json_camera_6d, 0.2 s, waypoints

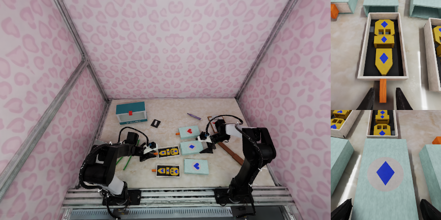R 227 235 915, -77 47 43, -13 -78 61, 91. L -73 285 893, 79 31 54, 14 76 -64, 30. Camera 893, 0 -64 -77
{"right": {"position": [0.227, 0.235, 0.915], "rotation": [-0.620, -0.419, -0.663, -0.130, -0.779, 0.614], "gripper": 0.091}, "left": {"position": [-0.073, 0.285, 0.893], "rotation": [0.603, -0.575, -0.553, 0.140, 0.759, -0.636], "gripper": 0.030}}

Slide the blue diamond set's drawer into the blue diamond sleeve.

{"right": {"position": [0.229, 0.242, 0.924], "rotation": [-0.621, -0.438, -0.650, -0.123, -0.764, 0.633], "gripper": 0.092}, "left": {"position": [-0.070, 0.286, 0.900], "rotation": [0.612, -0.569, -0.549, 0.139, 0.761, -0.633], "gripper": 0.031}}
